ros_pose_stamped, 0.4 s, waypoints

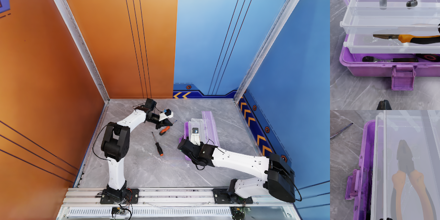R 254 -107 137, 76 -9 -65, -8 -100 4, 2. L 372 23 157, -7 -88 -48, -100 8 0, 0. Camera -126 57 880, 65 0 -76, 0 -100 0
right_pose: {position: {x: 0.2540, y: -0.1068, z: 0.1371}, orientation: {x: 0.907, y: -0.028, z: 0.418, w: 0.036}}
right_gripper: {position: 0.0024}
left_pose: {position: {x: 0.3724, y: 0.0235, z: 0.1574}, orientation: {x: 0.582, y: -0.632, z: 0.348, w: 0.375}}
left_gripper: {position: 0.0000}

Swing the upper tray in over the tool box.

right_pose: {position: {x: 0.2558, y: -0.0971, z: 0.1460}, orientation: {x: 0.907, y: -0.035, z: 0.420, w: 0.019}}
right_gripper: {position: 0.0000}
left_pose: {position: {x: 0.3724, y: 0.0236, z: 0.1573}, orientation: {x: 0.583, y: -0.632, z: 0.348, w: 0.375}}
